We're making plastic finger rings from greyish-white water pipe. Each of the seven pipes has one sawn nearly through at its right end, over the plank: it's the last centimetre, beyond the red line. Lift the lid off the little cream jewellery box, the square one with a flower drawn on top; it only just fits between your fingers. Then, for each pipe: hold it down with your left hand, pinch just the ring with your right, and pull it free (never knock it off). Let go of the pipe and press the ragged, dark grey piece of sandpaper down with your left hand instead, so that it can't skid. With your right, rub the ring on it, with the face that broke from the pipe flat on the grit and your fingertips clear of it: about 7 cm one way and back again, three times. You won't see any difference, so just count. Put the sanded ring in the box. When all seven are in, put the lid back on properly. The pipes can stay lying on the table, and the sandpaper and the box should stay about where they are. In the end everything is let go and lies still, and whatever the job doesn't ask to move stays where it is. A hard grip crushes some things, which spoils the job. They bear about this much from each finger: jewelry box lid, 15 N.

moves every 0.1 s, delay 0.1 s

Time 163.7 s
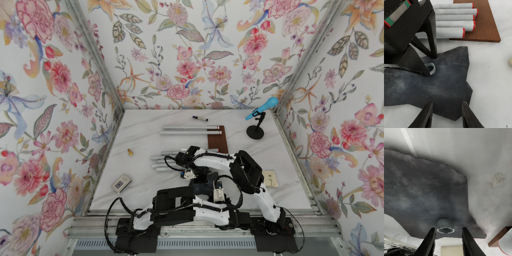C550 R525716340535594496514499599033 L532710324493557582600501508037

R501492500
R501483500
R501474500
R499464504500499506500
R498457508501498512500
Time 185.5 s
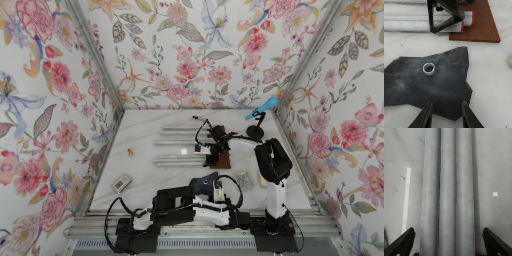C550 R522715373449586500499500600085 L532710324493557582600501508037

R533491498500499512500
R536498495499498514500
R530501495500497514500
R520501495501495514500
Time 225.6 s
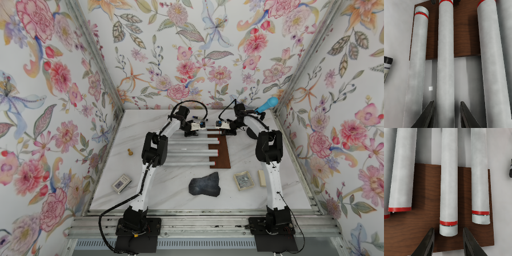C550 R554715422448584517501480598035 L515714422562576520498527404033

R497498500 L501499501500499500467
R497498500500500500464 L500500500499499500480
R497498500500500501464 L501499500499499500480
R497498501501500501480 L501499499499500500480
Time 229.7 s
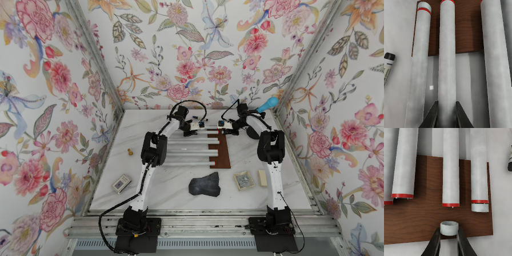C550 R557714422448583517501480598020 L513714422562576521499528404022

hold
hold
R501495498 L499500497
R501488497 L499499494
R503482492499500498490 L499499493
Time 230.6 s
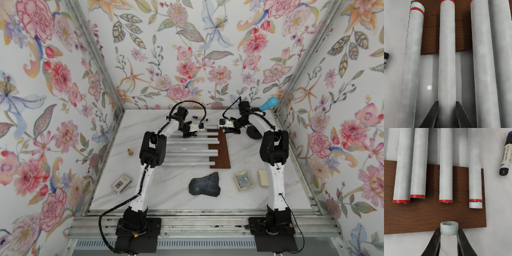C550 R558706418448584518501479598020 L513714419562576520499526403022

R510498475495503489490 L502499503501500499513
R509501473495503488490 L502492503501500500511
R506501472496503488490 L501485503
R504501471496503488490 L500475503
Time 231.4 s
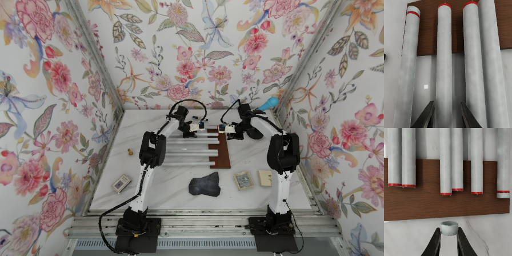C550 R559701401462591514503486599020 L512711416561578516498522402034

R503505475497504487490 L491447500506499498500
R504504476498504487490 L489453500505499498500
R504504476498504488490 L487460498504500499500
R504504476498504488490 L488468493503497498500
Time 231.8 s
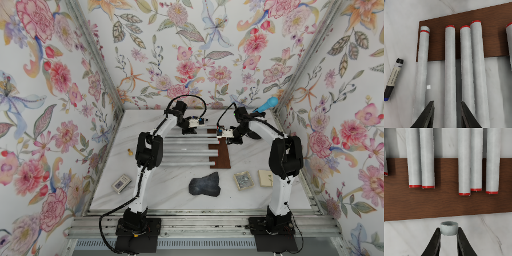C550 R558701392471595512504489599020 L511698414561577518498524403034

R504503477498504488490 L490473488503494497500
R505503477498504487490 L496477480503490496500
R506504477497504487490 L502477480506486495500
R508504476497504487490 L508480480507483494500
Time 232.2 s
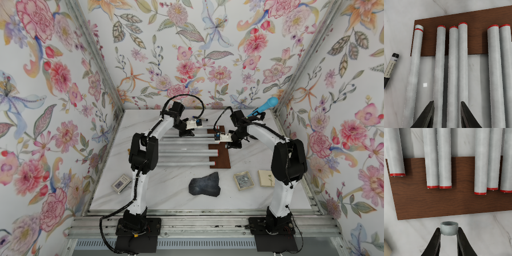C550 R557700385478597512505489599020 L508695405560578518503520402034

R509505476497504488490 L512480481508481492500
R510505475496504488490 L513481482509478491500
R510504476497504488490 L511482484509476491500
R510504484497503490490 L508481498509480492500
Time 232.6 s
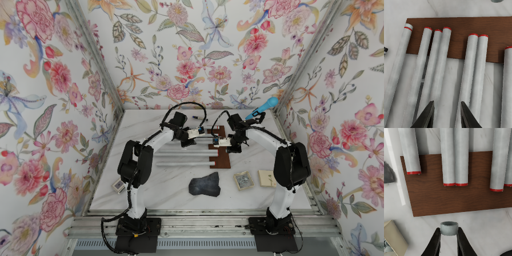C550 R557700377486598510507491599020 L510695390558577526518520404034

R510504485497503490490 L508479499510479491500
R510504485497503489490 L508481495509477491500
R509504485497502490490 L504485495507480493500
R509504483497501490490 L508482491508480492500
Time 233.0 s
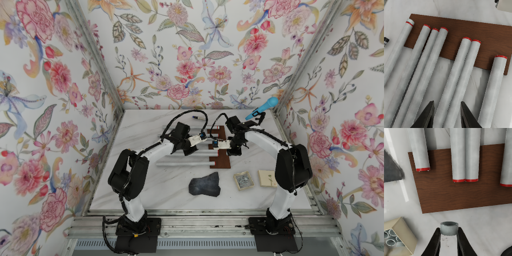C550 R557700373491599509509492599020 L512695381555575537534521408034

R509503484497502490490 L507481490509477490500
R509504486498502490490 L502485492507479492500
R507504486497502490490 L505482490507478491500
R507504485497502489490 L505481490508476490500
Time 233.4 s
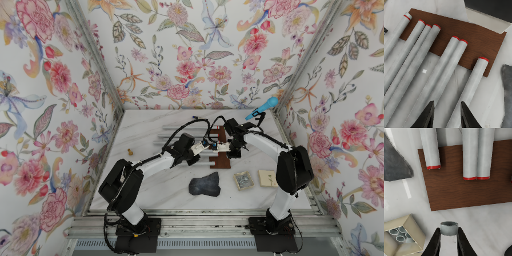C550 R557700369496600507510493599020 L514695370551573546546521414034

R507503488497502490490 L502484492507478491500
R505503487497502490490 L504485487507477490500
R504502486497502489490 L504484486507474489500
R504502488498501490490 L501486489507476490500
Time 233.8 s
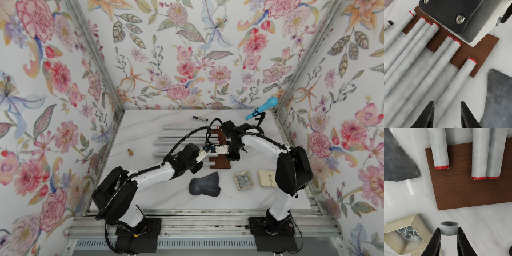C550 R556700365500600505512495599020 L516695361545570555560521423034

R500500488498501489490 L504486486506476490500
R498499489498502489490 L504487486506473489500
R498499492498502490490 L502489489506475490500
R494499493498502489490 L503493483505474490500
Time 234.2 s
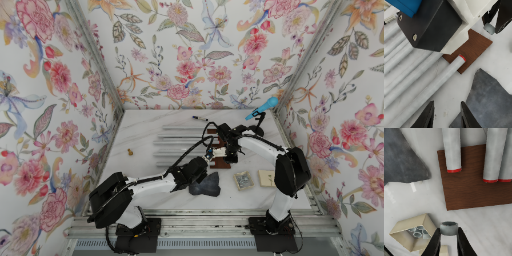C550 R554699361505600504512495599020 L519695350539567563572520434034

R491501492497503488490 L501496481505472491500
R492504492497502488490 L500496486505474492500
R490507490496503488490 L504500483504473492500
R489507489496504487490 L507498484505471491500
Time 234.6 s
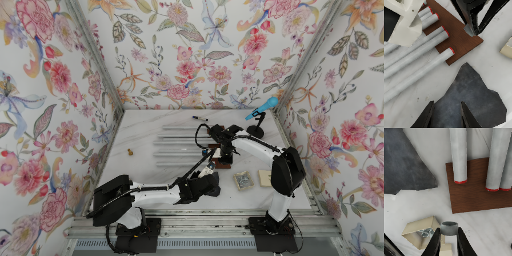C550 R548697358509600503513496599020 L521696340531565569583517446034

R491506492496503488490 L507495489505474491500
R487508489496503487490 L509497484505474491500
R486510486496503485490 L507500483505471491500
R491510489497503487490 L505499490506476493500
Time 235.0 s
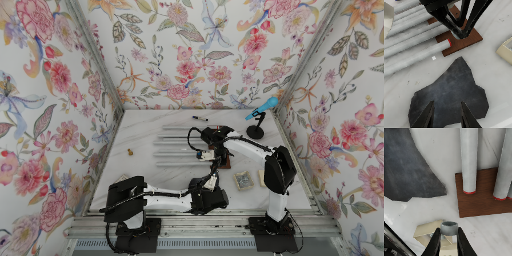C550 R541698355514599500515497599020 L525698331521564574592513463034

R489514487497502486490 L505503488506476493500
R488516486497503486490 L504505489506474493500
R484520486497503485490 L510508491507474493500
R484523484497502485490 L509511491506477494500
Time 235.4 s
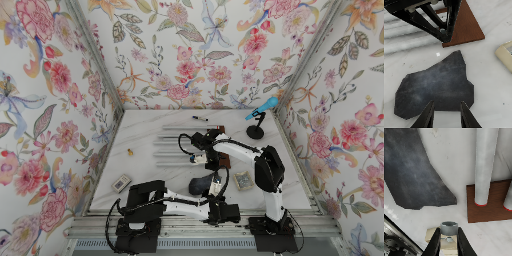C550 R535699351519598498517499599020 L528701325510563577598508480034

R493520487497502487490 L500507498506481496500
R499518490498502488490 L498504505507484497500
R502516493499502489490 L499503509507488498500
R502517494499501490490 L501504510507490499500
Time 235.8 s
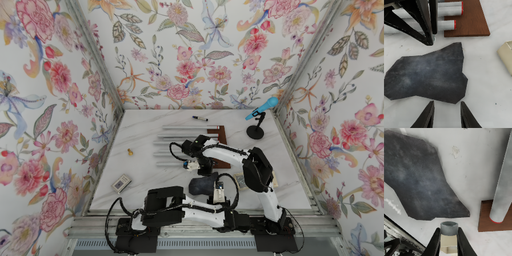C550 R528705346526596495519500598020 L532706320499562578600502499034

R501517494499500490490 L501505510506492500500
R503515496499499491490 L502502509506494500500
R504514499499499492490 L500502511506496501500
R506514501499499492490 L500503512506497501500
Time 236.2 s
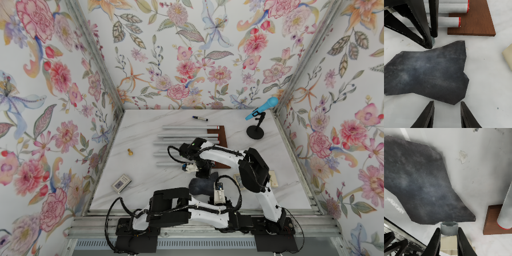C550 R526708344528596494520500598020 L533708320495562578600501505034

R506516502500499493490 L500505513506498501500
R506518502500499493490 L500507514506498501500
R506518502500499493490 L500507514506498502500
R508517501499498492490 L498506512506499503500
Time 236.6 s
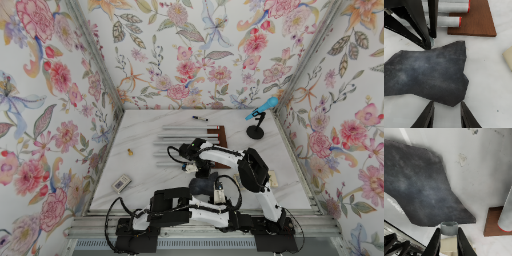C550 R526708344528596494521500598020 L533709321495562578600499506034

R508516501499498492490 L498505511506499503500
R509515500499498492490 L498502510506499502500
R509514500499498492490 L499502510506499503500
R509513500499498492490 L498502510506499503500
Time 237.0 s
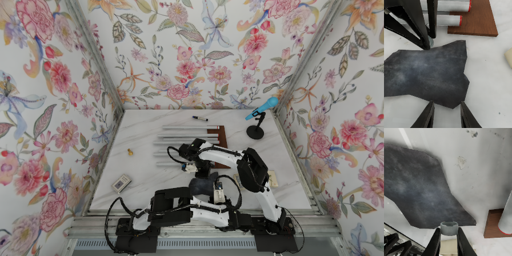C550 R526709344528596494522500598020 L533710321495562578600499507034

R509513500499498492490 L498501510506499503500
R508511500499498493490 L499501509505499502500
R506505500500498495490 L500499506504499501500
R505500500500499497490 L501498503
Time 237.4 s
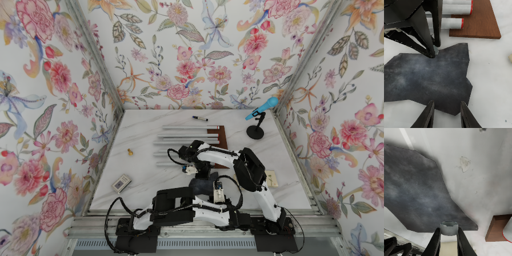C550 R527713344532594493521500598020 L532711323493559581600501508034

R503498499 L502498501
R502498499 L502498500
L502498500
hold
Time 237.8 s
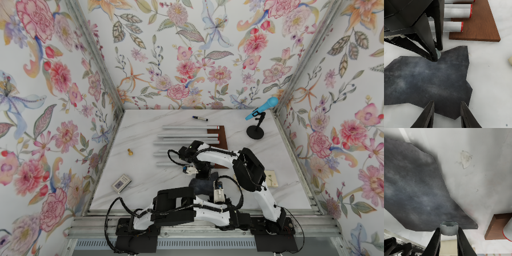C550 R528713344535594493520499598020 L532711324493557582600501508034

hold
hold
hold
hold
hold
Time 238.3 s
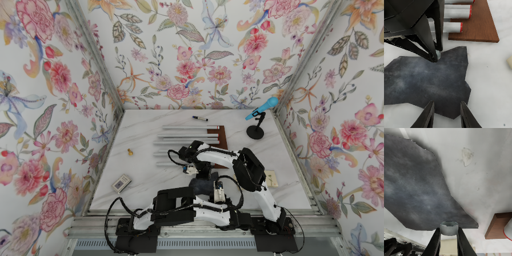C550 R528713344535593493520499598020 L533710324493557582600501508034

hold
R499502500
R499504500
R499506500
R499509500
R499510500
R499511500
R500510500
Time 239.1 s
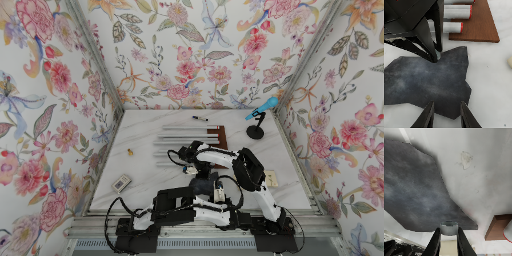C550 R528714344535594493520499598020 L533710324493557582600501508034

R501509499
R501508499
R501507499
R500506499500500500515
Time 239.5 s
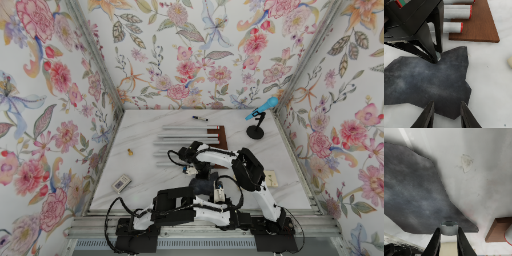C550 R528714344535594493520499598020 L533710324493557582600501508034

R501506499500500500515
R501505499500500500513
R500503500
hold
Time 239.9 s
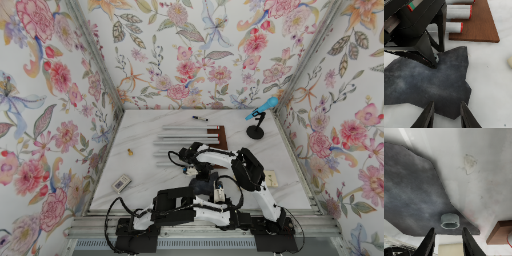C550 R528716344535593493520499598034 L533710324493557582600501508034

hold
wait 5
R497500501
R494500501
R491500502
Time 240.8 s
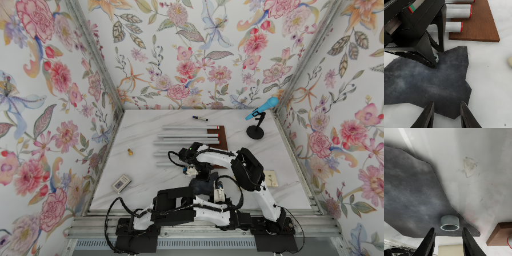C550 R528716344535594493520499598034 L533710324493557582600501508034

R493498502
R494498501
R496499500
R497499500
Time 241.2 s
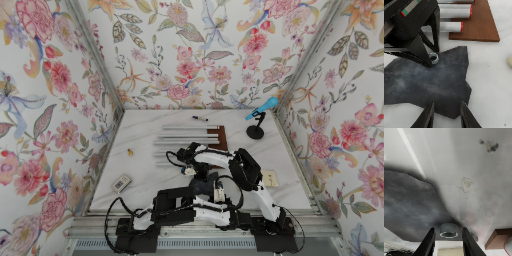C550 R525717345534594494519499598034 L533710324493557582600501508034

R498498499
R500497499
R500497499
R500497499
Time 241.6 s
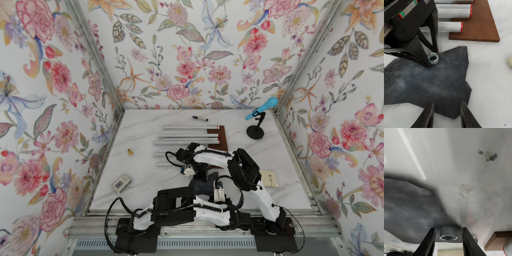C550 R524718345534594494519499598034 L533710324493557582600501508034

R500497499
R500497499
R501498499
hold
hold
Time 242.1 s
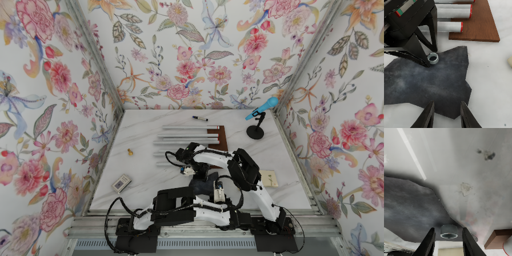C550 R524717345535594494520499598034 L533710324493557582600501508034

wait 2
R500499500
R500498500
R500498500500500500466
R500498501500500500466
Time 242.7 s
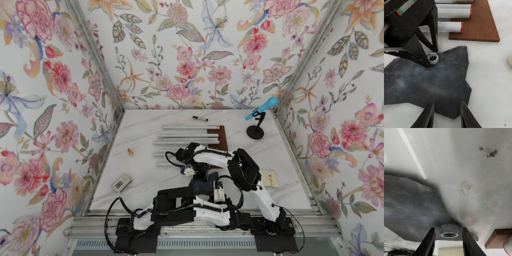C550 R525717345535593494520499598027 L533710324493557582600501508034

R499498501500500501480
R499499501500500501480
R499499501500500501480
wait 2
R499495501
R499491501
R502491500
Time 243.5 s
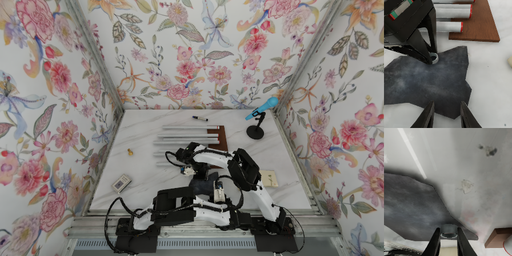C550 R525717345535593494520499598020 L533710324493557582600501508034

R506492498
R508493497
R508493497
R505492498
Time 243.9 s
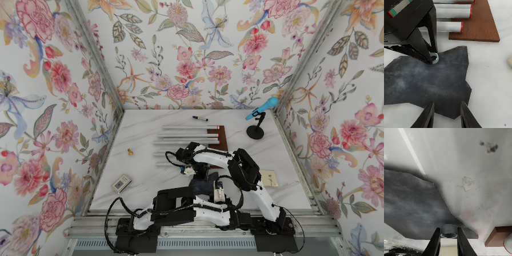C550 R525717344536593493520499598020 L533710324493557582600501508034

R503491500
R502491500
R502491500
R502492500
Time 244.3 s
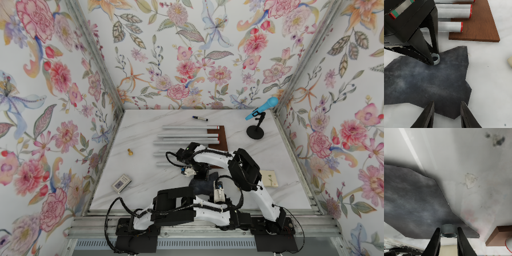C550 R526716344536593493520500598020 L533710324493557582600501508034

R502493500
R501496501
hold
hold
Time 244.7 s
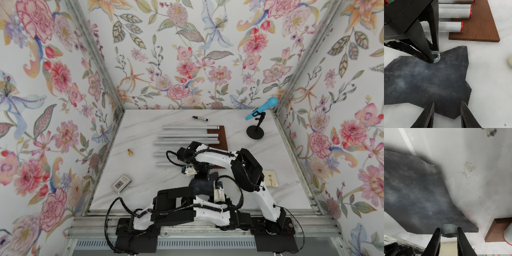C550 R526714344535594494520499598020 L533710324493557582600501508034

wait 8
R500504500
R500506499
R500507499
R500507499
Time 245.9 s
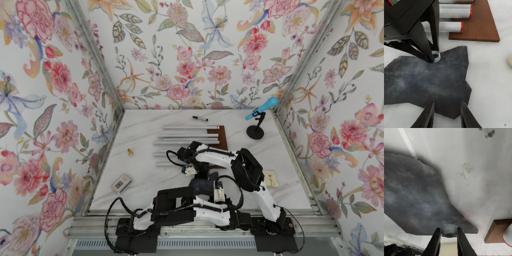C550 R526715344534594494520499598020 L533710324493557582600501508034

R500506500
R500506500
R501505499
R501505499
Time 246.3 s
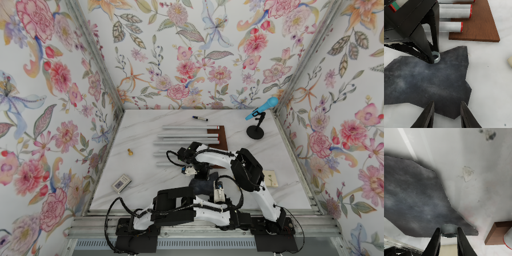C550 R526715344534594494520499598020 L533710324493557582600501508034

R501505499
R501504499
R501504499
R501504499
R501503499
R501503499
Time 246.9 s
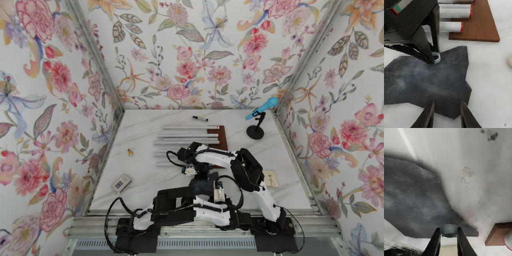C550 R526716344534594494520499598020 L533710324493557582600501508034

R501502499
hold
hold
hold
